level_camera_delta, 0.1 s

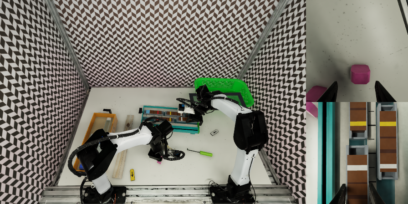R 212 782 511, -46 89 4, 8 -1 100, 30. L 49 813 302, 25 96 -10, -41 2 -91, 52. Camera 883, 0 77 63, 100 -1 0

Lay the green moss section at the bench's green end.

R500500500500500500488 L495505497499501502501
